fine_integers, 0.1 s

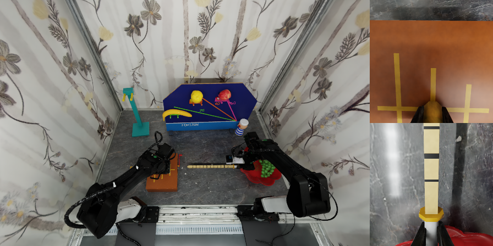R 222 -235 93, 0 25 -97, 100 1 0, 13. L 213 197 86, 27 -1 -96, 0 -100 2, 22. Camera -119 86 912, 63 -2 -78, -1 -100 1
22240,-23474,9313,-20739,-21018,-2679,1345,21320,19677,8551,30978,59,4237,2166

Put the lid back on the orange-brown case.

22232,-23453,9310,-20738,-21015,-2675,0,21418,19705,7602,31060,94,4186,0
